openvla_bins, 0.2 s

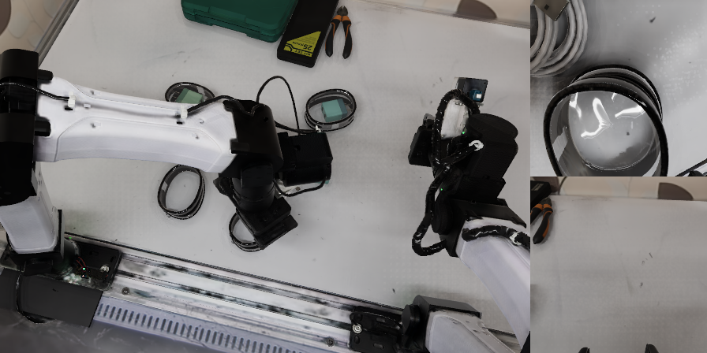R 289 -92 674, 14 -63 76, 99 14 -7, 28. L -17 66 673, -2 43 90, 59 73 -34, 89. Camera 698, 0 -43 -90

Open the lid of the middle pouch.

128 128 128 128 128 128 76 129 130 133 129 126 124 245
